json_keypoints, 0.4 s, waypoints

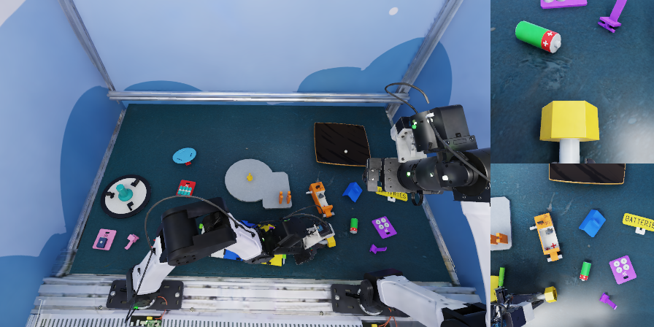R 201 -279 332, 49 0 -87, -1 -100 -1, 93. L 155 -190 24, 20 -83 -51, -97 -23 0, 12. Camera -123 27 847, 57 2 -82, 2 -100 0
{"right": {"points": [142.0, -279.3, 436.8, 201.5, -222.5, 332.7, 200.9, -335.4, 332.1]}, "left": {"points": [130.8, -89.5, 86.0, 139.3, -193.4, 24.4, 170.3, -185.9, 24.3]}}

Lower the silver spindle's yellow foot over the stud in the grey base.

{"right": {"points": [140.4, -279.9, 436.2, 200.5, -223.3, 332.4, 200.3, -336.2, 332.2]}, "left": {"points": [128.9, -91.3, 103.3, 145.2, -196.1, 46.3, 164.6, -191.2, 46.4]}}
